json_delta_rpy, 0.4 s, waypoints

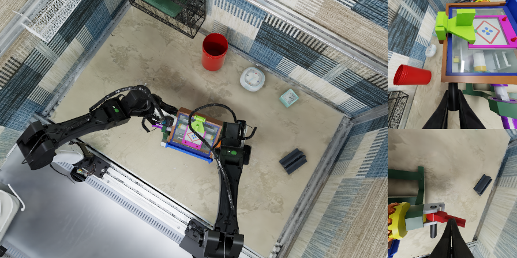R 346 -225 157, 32 -29 -90, 27 -88 38, 3. L 346 83 155, 51 -61 -61, -83 -17 -52, 16. Camera 163 -126 1189, 16 9 -98, 53 -85 0

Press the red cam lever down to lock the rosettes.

{"right": {"position": {"x": 5.1, "y": -21.1, "z": -16.5}, "rotation": {"roll": 0.1, "pitch": -0.4, "yaw": -1.4}, "grip": 0.02}, "left": {"position": {"x": 0.8, "y": -0.1, "z": 0.3}, "rotation": {"roll": -0.7, "pitch": 0.0, "yaw": 0.3}, "grip": 0.00}}
